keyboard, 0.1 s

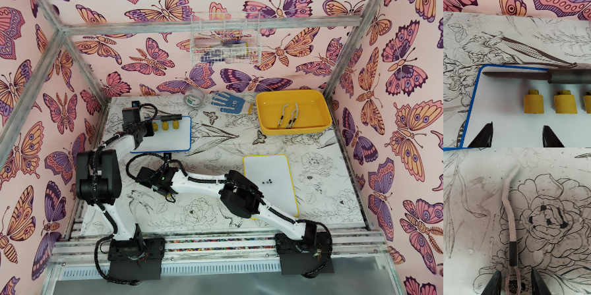R -232 944 403, -17 85 49, 99 16 6, 28. L -348 878 637, -8 68 73, 99 0 11, 48. Camera 974, -1 86 51, 100 1 0

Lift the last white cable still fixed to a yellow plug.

R> f2 w2 x1 L> x1
